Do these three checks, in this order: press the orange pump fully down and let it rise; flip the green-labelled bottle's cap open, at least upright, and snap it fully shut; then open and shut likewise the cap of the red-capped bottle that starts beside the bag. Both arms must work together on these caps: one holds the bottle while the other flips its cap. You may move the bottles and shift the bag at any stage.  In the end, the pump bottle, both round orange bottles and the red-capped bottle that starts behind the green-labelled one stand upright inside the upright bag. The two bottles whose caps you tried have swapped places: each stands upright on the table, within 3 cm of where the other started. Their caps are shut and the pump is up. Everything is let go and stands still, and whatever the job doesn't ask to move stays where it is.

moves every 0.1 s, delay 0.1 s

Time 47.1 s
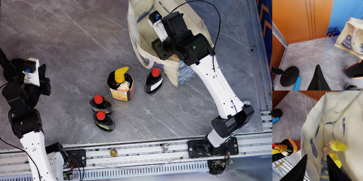C575 R513767361467584543579501561046 L415779348522532592597499477000

R487481473503504500500
R482483468503504500500
R486484473503503501500
R489488475502504500500
R489489474502504500500
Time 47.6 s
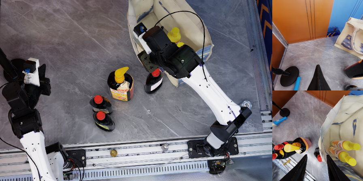C575 R503765351467584543579500561046 L415779348522532592597499477000

R484489470502504500500
R487490476502503500500
R489493478501504499500
R487498478501505498500
R482503474500504498500
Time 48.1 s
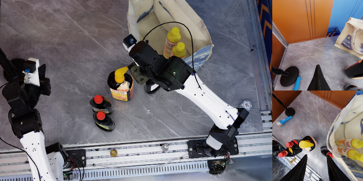C575 R495764341466584543579500562046 L415779348522532592597499477000

R486503478500503498500
R487504481500504498500
R485505481501504498500
R481507477501504498500
R486505481501503498500
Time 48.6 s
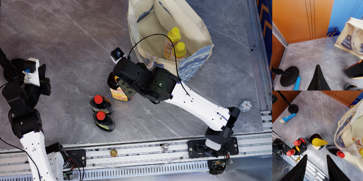C575 R484768329467586539577500564046 L415779348522532592597499477000

R486507484500504498500
R484509486500504498500
R479513482500504498500
R484511485501502498500
R484513489501503498500
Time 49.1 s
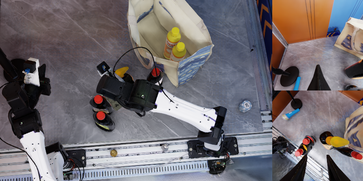C575 R475775320469588536576500565046 L415779348522532592597499477000

R485511494501503499500
R482512496501503499500
R481511495
R485506496502502501500
R489503499503502501500
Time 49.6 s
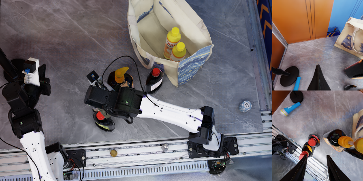C575 R468783316473590533576499565046 L415779348522532592597499477000

R492501503503502502500
R493502504503502501500
R493503504503502501500
R494505503503502500500
R494505503502502500500
